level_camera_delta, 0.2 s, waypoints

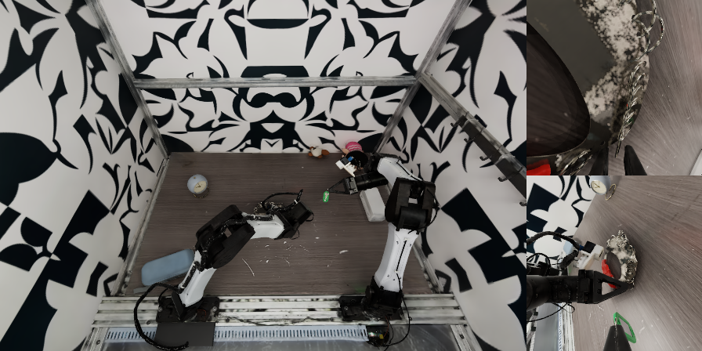R 283 734 515, -92 40 -1, 32 76 57, 1. L 137 863 447, 27 79 56, 50 -61 62, 11. Camera 885, 0 78 62, 100 -1 0

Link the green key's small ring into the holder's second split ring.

R500500500500500500499 L500500500501499500489
